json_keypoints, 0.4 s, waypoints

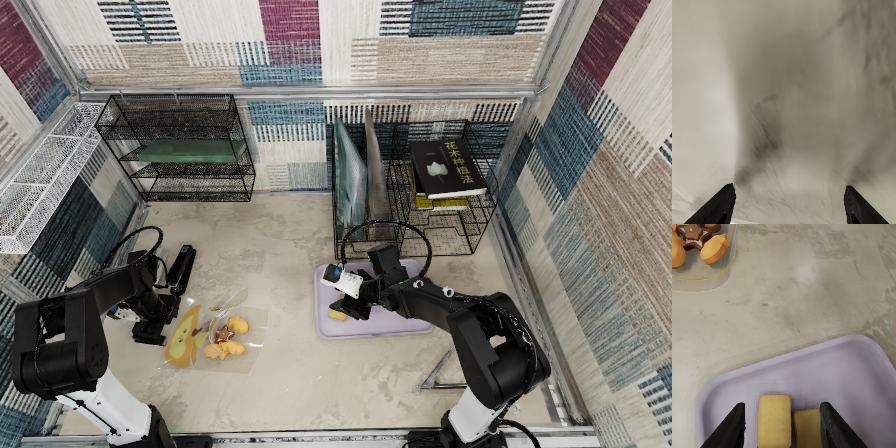R 316 -64 87, 26 72 -64, 96 -28 7, 49. L 275 368 21, 0 3 -100, 99 -13 -1, 70. Camera -123 -68 909, 63 0 -77, -2 -100 -2
{"right": {"points": [285.7, -150.8, 164.3, 283.6, -54.7, 84.7, 349.2, -74.0, 89.2]}, "left": {"points": [275.6, 364.9, 140.9, 319.7, 362.5, 20.7, 230.7, 374.3, 21.3]}}

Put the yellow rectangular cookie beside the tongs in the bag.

{"right": {"points": [325.8, -222.2, 171.2, 305.9, -130.2, 89.2, 373.9, -142.4, 88.1]}, "left": {"points": [275.7, 364.9, 140.9, 320.0, 362.5, 20.7, 230.6, 374.2, 21.3]}}
